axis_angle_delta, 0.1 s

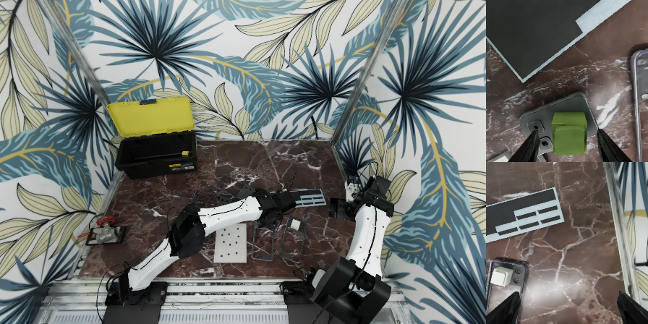R 236 -433 154, 41 -8 -91, -18 -98 1, 93. L 248 -167 37, 22 -12 -97, -51 -86 -1, 58. Camera -110 -61 878, 62 -1 -78, -1 -100 0

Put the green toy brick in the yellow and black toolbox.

right rotation: 0.77 -0.55 0.33 0.1
left position: 0.1 -0.1 -0.3; rotation: -0.80 0.09 -0.60 0.5; gripper: 5.8
